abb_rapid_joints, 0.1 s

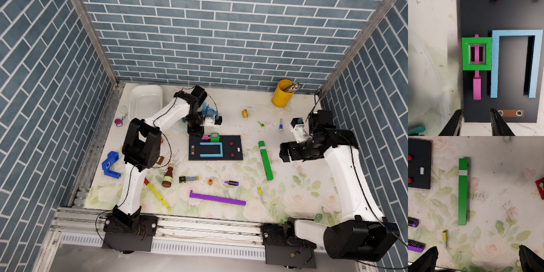R joints 1 75 71 -70 -3 -11, 268 -294 195, 28 6 -96, 21 -98 0, 92. L joints -26 127 108 -62 13 58, 404 70 77, 3 -27 -96, -100 -9 -1, 35. Camera -107 35 911, 51 2 -86, 7 -100 2
T_ROB_R: MoveAbsJ [0.7,74.8,71.5,-70.1,-3.4,-11.5], vmax, fine, tool0;
T_ROB_R: g_MoveTo 91.6;
T_ROB_L: MoveAbsJ [-26.0,127.1,107.8,-61.7,13.0,57.9], vmax, fine, tool0;
T_ROB_L: g_MoveTo 34.7;

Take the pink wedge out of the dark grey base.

T_ROB_L: MoveAbsJ [-26.2,127.7,107.0,-60.0,12.9,57.6], vmax, fine, tool0;
T_ROB_L: g_MoveTo 33.8;
